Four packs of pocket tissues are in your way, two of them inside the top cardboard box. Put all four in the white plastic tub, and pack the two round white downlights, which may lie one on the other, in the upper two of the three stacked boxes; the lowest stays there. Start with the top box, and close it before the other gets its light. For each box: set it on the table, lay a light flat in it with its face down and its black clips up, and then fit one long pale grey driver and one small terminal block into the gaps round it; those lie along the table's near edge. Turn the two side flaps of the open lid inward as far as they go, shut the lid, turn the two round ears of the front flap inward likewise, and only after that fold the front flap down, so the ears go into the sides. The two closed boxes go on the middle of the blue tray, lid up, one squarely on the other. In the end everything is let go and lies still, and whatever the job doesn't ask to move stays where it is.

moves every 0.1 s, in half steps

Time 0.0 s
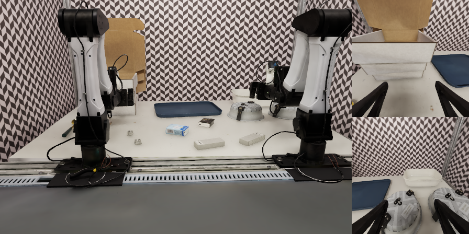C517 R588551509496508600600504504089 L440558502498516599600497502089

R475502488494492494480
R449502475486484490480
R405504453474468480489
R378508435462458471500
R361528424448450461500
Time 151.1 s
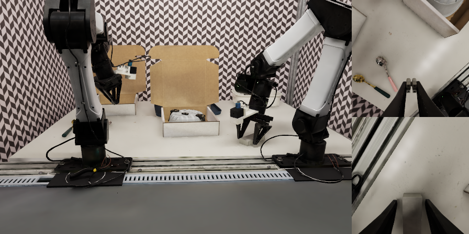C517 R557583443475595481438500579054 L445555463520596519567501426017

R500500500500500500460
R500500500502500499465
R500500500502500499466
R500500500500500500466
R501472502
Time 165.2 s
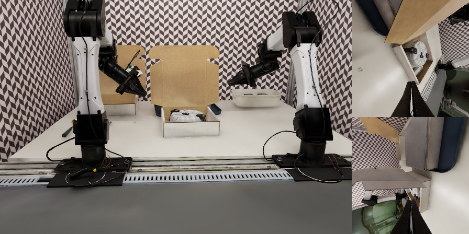C517 R554547515410543504543590503000 L468553490578562511562427473000

L459446614462458441500
L467448599463462449500
L478458565471472459500
L485464543476478468500
L492470520486486477500
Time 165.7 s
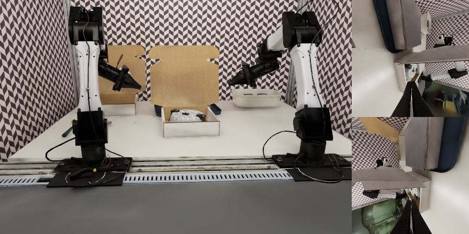C517 R554547515410543504543590503000 L462550507587547518548412499000

L496474512492492484500
L496478506497494486500
L496480506499496490500
L494482506500496489500
L494482506501498491500
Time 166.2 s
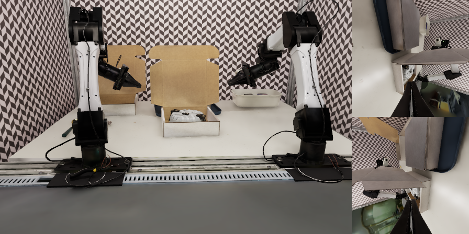C517 R554547515410543504543590503000 L462548507588544518545411503000

L496484506501498491500
L497490503
L500496500
hold
hold
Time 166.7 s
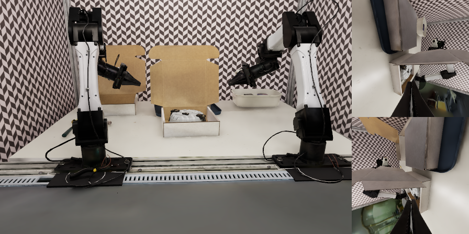C517 R554547515410543504543590503000 L461547508589541519541409504000

hold
hold
hold
hold
hold
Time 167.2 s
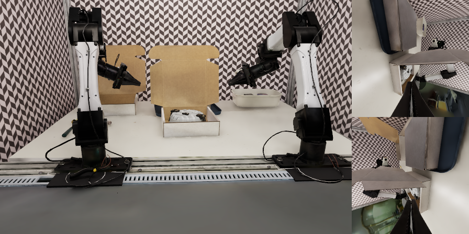C517 R554547515410543504543590503000 L461546508589541519541409503000

R492506520 L501508527
R483510542 L500512555
R456508551 L524516568
R429500546503498501500 L550516563
R414486513 L578506528
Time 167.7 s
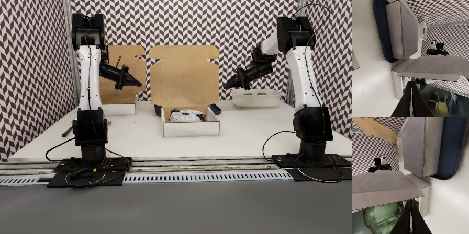C517 R548552520410543502543590501000 L463549517589541519541409504000

R413476494 L595496505
R446472466504504501500 L574488463
R477454447509506501500 L543470436505494502500
R480436450513506502500 L532454434510494505500
R471434459518504502500 L534456439513494506500
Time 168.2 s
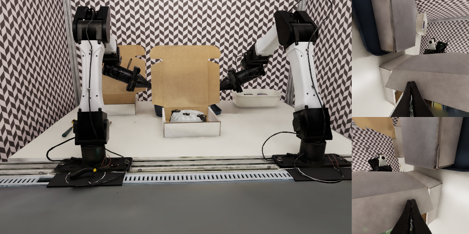C517 R539552510410543500543590497000 L475548507590540517539408507000

R457448479516502503500 L543472466511496507500
R447464487511502502500 L557488480506498506500
R453470499511502502500 L553494500506496506500
R463468504511504502500 L542496506506494506500
R477464508511504502500 L524490508508494506500
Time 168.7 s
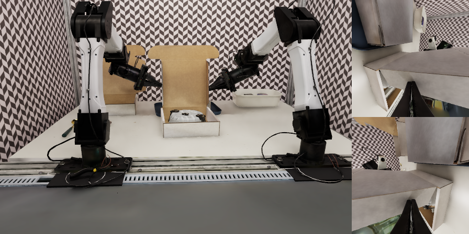C517 R532551507410544501544590497000 L483547503590541517540409508000

R483462506511502502500 L515486507510494505500
R482462504514500504500 L516488503510498505500
R484462502514498504500 L515488499510500503500
R483462500514498504500 L516488497510500503500
R483462500514498504500 L516488497510500503500
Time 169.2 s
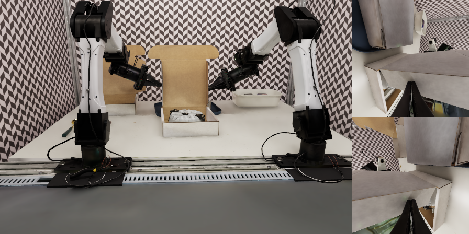C517 R532551508411545503545589496000 L483547505589542520541409508000

R485462499515496505500 L516488497510502503500
R484464497511496507500 L514488497507504502500
R483468495509494507500 L513492495
R483472493507492508500 L513492493
R485474493505492509500 L513492493501504497500
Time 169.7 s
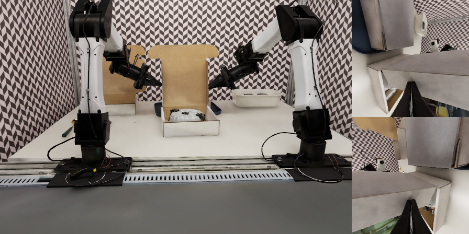C517 R532550509412546506546589499000 L483547505587544522543410506000

R485476493505492509500 L513492493501506497500
R485476493505492509500 L514492493501506496500
R488486472505492509500 L515500471502506495500
R491496450505494509500 L519510451502506495500
R492508429503492509500 L522522429501506496500
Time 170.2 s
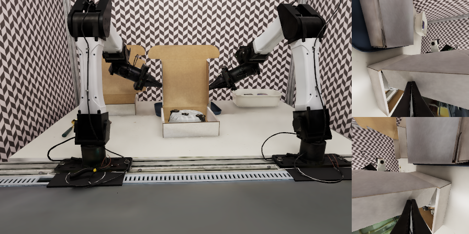C517 R532550506411546507546589500000 L483547503587543523543410505000

R493516424503494508500 L522530423497506497500
R492532429500494506500 L520544425496506495500
R490548429498494505500 L519558428494506496500
R490566436493494505500 L520570436492506496500
R490578442492494503500 L519574445492506496500
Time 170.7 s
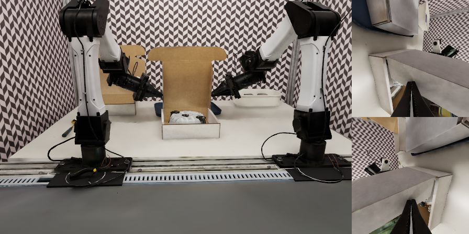C517 R533556492410543508543590504000 L485556488587543523543410504000

R496572457492494503500 L513564459495506498500
R500562468494494502500 L507552470499506496500
R525536487496494501500 L480524484501506496500
R551524495494496500500 L453510487501506496500
R553490500492496501500 L451476492497504497500
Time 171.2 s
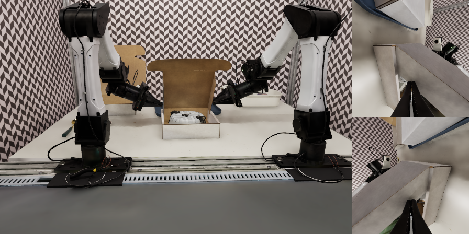C517 R535560487409541505541591507000 L483562483588542521543410502000

R551462512489500498500 L455444503495502498500
R530428519490502495500 L476410510
R516408516489502493500 L491388510
R485432501487504486500 L522412503491500505500
R461466490484504478500 L552444497486500513500
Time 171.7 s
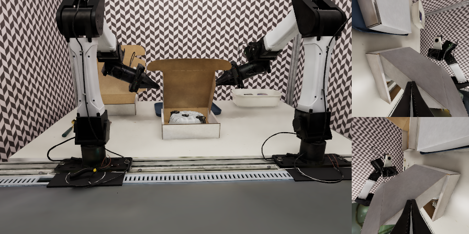C517 R534542491408540503540591513000 L483544487589542520543410497000

R454532472480504467500 L560508479480498522500
R467574471479510459500 L547550477479494531500
R502606476482514455500 L513586472482490534500
R525626474487516456500 L491606469485488535500
R538628482489516462500 L477610472487488530500
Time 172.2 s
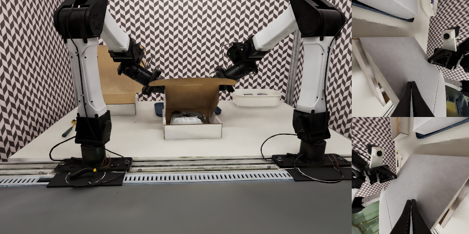C517 R524551480416554496553584509000 L494552478582555512555417502000

R539616491495514468500 L474602481492490526500
R535600503500512475500 L475588494498490520500
R532596508501512478500 L477584500499492515500
R531596510500510483500 L476586504498492513500
R529600511497510484500 L477590506498492511500
